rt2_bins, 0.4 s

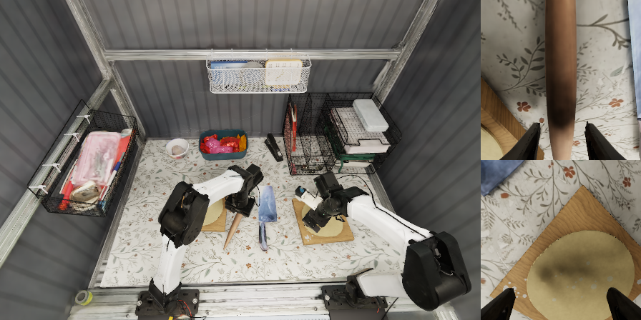R 262 -220 79, 26 9 -96, 70 -70 13, 88. L 302 62 32, -2 2 -100, -42 -91 -1, 44. Camera -117 65 882, 63 -1 -77, -2 -100 -1

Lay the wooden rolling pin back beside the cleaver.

0 128 128 128 128 128 128 0 128 128 121 128 128 128 127
